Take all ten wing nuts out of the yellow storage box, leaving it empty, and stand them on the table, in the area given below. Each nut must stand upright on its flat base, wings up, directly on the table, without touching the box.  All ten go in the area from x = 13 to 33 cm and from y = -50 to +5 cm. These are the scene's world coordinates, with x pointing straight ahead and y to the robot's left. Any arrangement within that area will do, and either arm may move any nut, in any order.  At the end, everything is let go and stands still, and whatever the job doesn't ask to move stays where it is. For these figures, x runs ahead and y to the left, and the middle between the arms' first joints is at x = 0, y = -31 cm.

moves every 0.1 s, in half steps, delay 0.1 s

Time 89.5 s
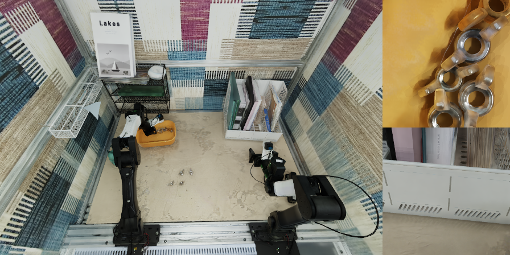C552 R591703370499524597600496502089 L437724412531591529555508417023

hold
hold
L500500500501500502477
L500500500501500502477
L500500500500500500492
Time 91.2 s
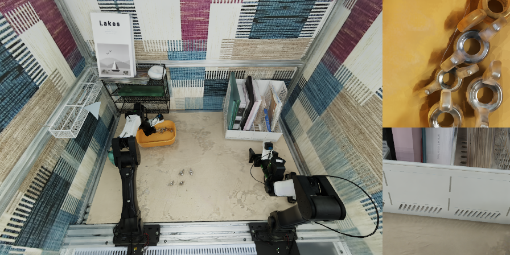C552 R591703370499524597600496502089 L437724412532590529554508416004

L506326498534496504496
L505348503534496504496
L524364488530498502496
L545392463523500500496
L560422441513504497496
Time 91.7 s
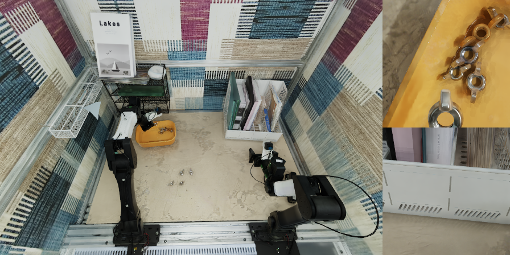C552 R591703370499524597600496502089 L438704409530587540555518418004

L565424440516504497496
L548426458519502498496
L540438457517500499496
L539448453516500497496
L536458453513500497496
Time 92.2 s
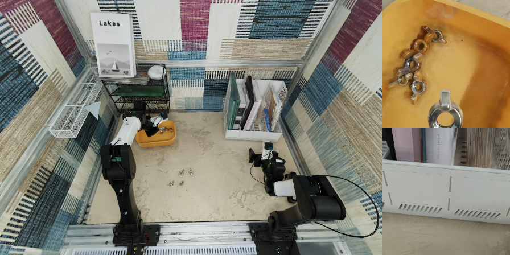C552 R591703370499524597600496502089 L449698395533586539551518416004

L540460447513500497496
L538460449516500497496
L534464447515500496496
L533468445515500496496
L530474445515500496496
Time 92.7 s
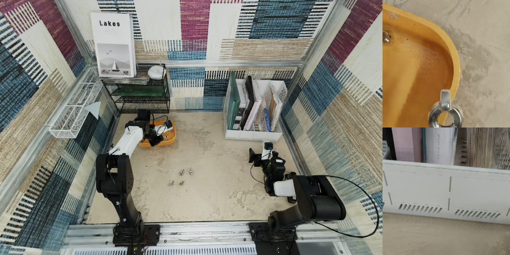C552 R591703370499524597600496502089 L456699380536586537549516414005

L529480443513500497496
L529486443512502496496
L526492443512500496496
L525498441510500497496
L523506440507500497496
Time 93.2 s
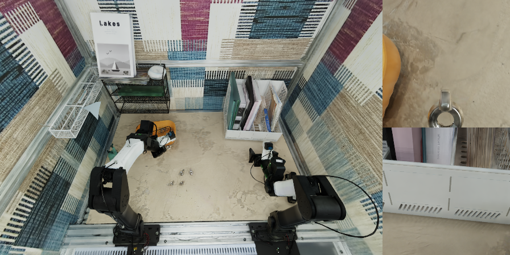C552 R591703370499524597600496502089 L462703365538586535547515413005

L522510444507500497496
L517518445506500498496
L512504467507498497496
L509510472506498498496
L509518472503498497496
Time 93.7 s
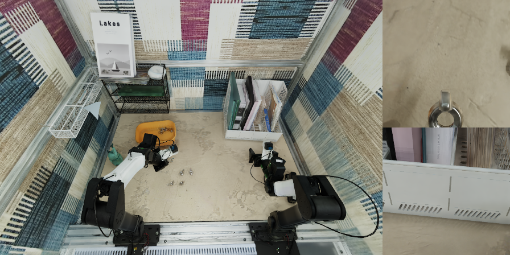C552 R591703370499524597600496502089 L465710351539587530544510411005

L510528461500500500496
L509530467497500500496
L505522481498498501496
L504516492500498500496
L503514495500498500496
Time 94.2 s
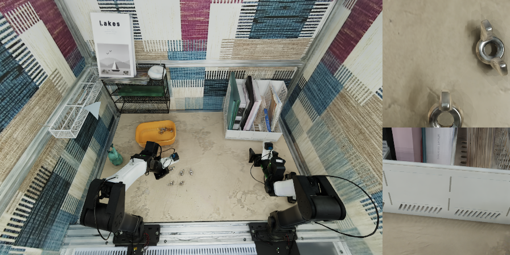C552 R591703370499524597600496502089 L466718343539589524543505410005

L503514495
L503514495497498500496
L503514497496498501496
L502514499
L502514499496498501496
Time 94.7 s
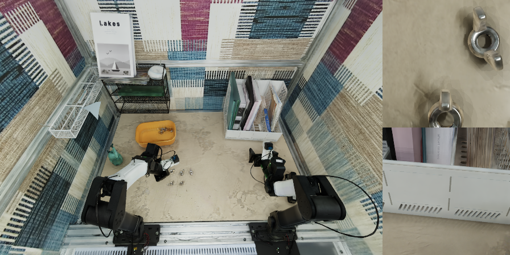C552 R591703370499524597600496502089 L465722341538590520543502410005

L502512499
L503512497496498501496
L503506500
hold
L503496503
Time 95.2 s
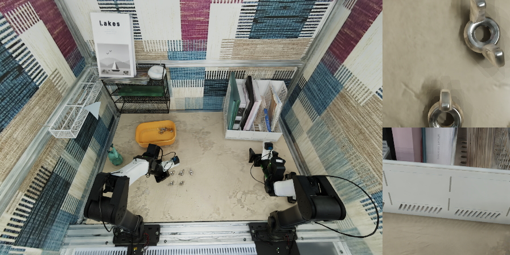C552 R591703370499524597600496502089 L465725340538591517543499410005

L503494503
L503494503
L504496505
L501496504
L501496504
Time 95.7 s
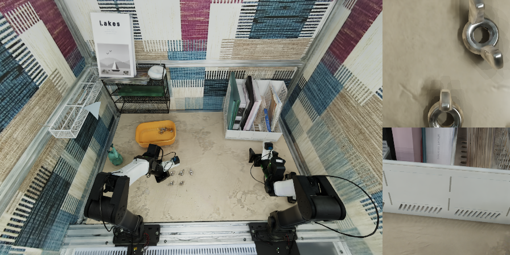C552 R591703370499524597600496502089 L466725340538591517544498410005

L499496506
L501496504
L500496503
L500496503
L500496503
L500496503
L501496502
L501496502
L501496502
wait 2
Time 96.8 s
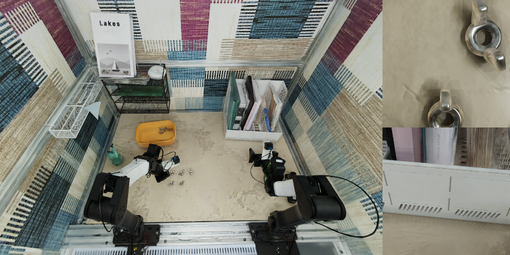C552 R591703370499524597600496502089 L466724340538591518544499410005

hold
hold
L500498500502500499518
L500498500502500499518
L500482500500500500514
L499470498
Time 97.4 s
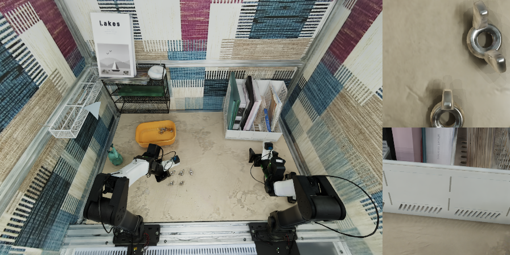C552 R591703370499524597600496502089 L466724341538591519544500410021

L499442506498502501500
L499420514
L495410538501504502500
L492412553501506504500
L487436560498508504500
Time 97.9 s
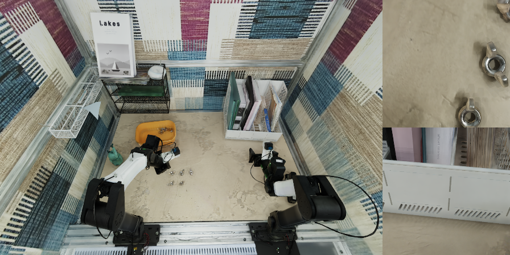C552 R591703370499524597600496502089 L467708348539589524543506410021

L481466559494508505500
L478492552491508505500
L479500553494510505500
L481498562498510504500
L483496571500510503500
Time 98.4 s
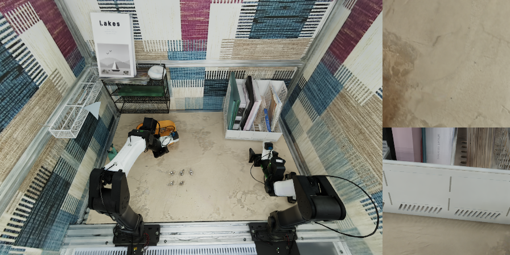C552 R591703370499524597600496502089 L464697364537588528540512409021

L487506547497508503500
L484512547496508501500
L479516550497510503500
L475512571498510501500
L472516577501510502500
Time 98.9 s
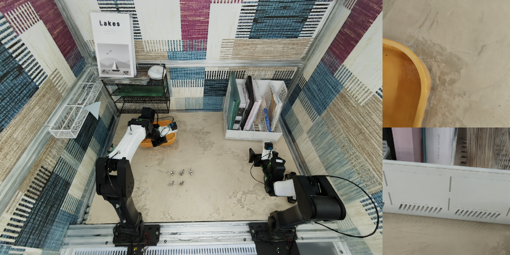C552 R591703370499524597600496502089 L461694378536588532537518409021

L470520574501510502500
L470524565501510502500
L467528568501510502500
L465532567501512502500
L466534563501510502500
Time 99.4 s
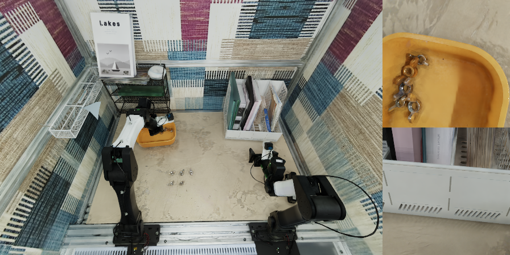C552 R591703370499524597600496502089 L455693395535586537533526409021

L463544559498510501500
L460552556498510501500
L463554550498510501500
L466564538493508501500
L475566526492506499500
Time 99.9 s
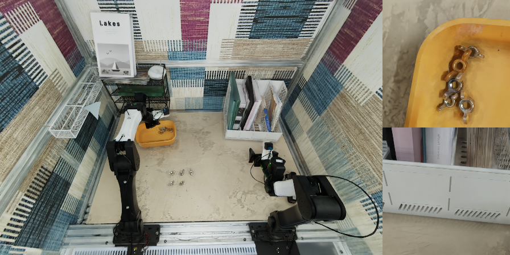C552 R591703370499524597600496502089 L447696409534585541529533410021

L481564518490506498500
L483562511489504496500
L488550507489504496500
L490548503489502496500
L493550498489502496500
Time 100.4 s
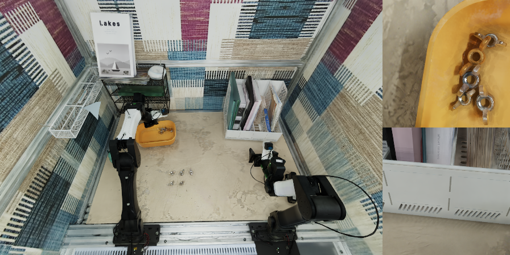C552 R591703370499524597600496502089 L444701414533585541527533409021

L495554494488502494500
L493558495486502496500
L493562495486502496500
L492562496486502496500
L493552495488502494500
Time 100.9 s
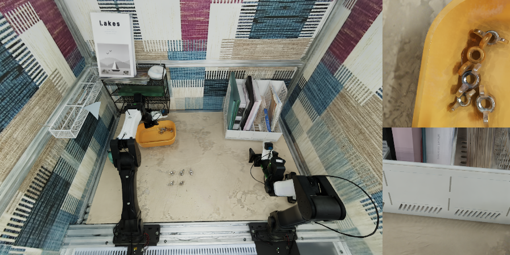C552 R591703370499524597600496502089 L444704414533586539526531409021

L493542495489502496500
L495536494491500495500
L495534494491502495500
L497536493491502495500
L497536493491500495500
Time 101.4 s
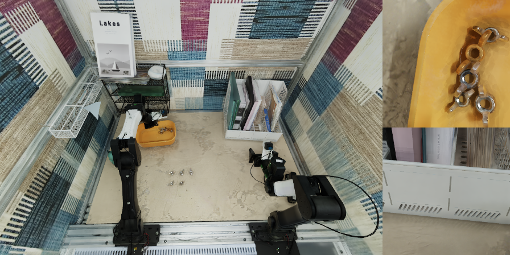C552 R591703370499524597600496502089 L443705415534586538526530408021

L497534493492500496500
L498526494493500498500
L501516494
L503512495
L502506496
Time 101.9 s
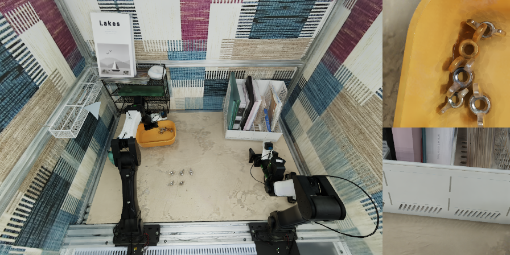C552 R591703370499524597600496502089 L443709414535587535527527407021

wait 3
L501496502
L501496502
L501496502
L501496502
L501496502
L501496502
L501496502
L498496501
L498496501
L498496501
L500496503
L503514497493494498500
L505532493485486494500
L502532493485486494500
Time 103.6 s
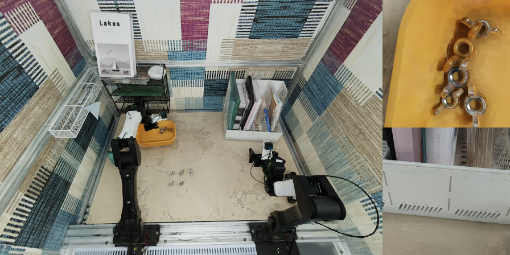C552 R591703370499524597600496502089 L443710413535587534528525407021

L502544490481484495500
L504550489478484495500
L506550488478482495500
L505538491482486497500
L504530492486490499500
